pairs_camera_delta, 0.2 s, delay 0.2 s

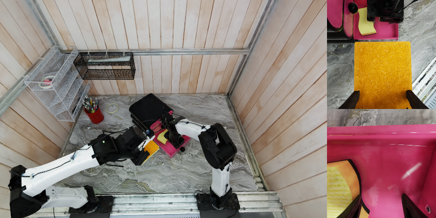R 60 203 931, -1 52 85, 68 63 -38, 63. L -91 200 710, 38 27 88, 69 55 -47, 56. Camera 880, -1 -64 -77

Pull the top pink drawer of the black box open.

R: position x=-1 y=-5 z=+2 rotation rx=-0.3 ry=+1.1 rz=-0.9 grip=+23 | L: rotation rx=+0.0 ry=+0.0 rz=-0.1 grip=-4
